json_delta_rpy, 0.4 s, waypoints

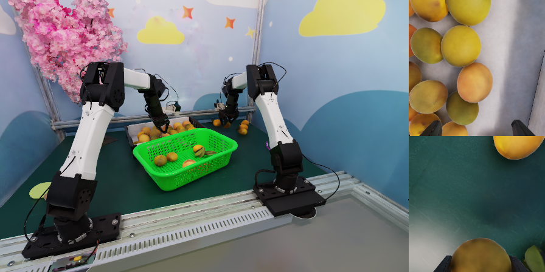R 530 -315 61, 29 4 -96, 36 -93 8, 48. L 472 53 101, 31 -19 -93, -93 -28 -25, 67. Camera -402 90 432, 88 -26 -40, -28 -96 0

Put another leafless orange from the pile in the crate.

{"right": {"position": {"x": -19.1, "y": 61.4, "z": 67.3}, "rotation": {"roll": -1.1, "pitch": -2.9, "yaw": -3.9}, "grip": 0.46}, "left": {"position": {"x": -64.7, "y": -4.4, "z": 54.0}, "rotation": {"roll": 1.2, "pitch": 3.2, "yaw": -0.8}, "grip": 0.73}}
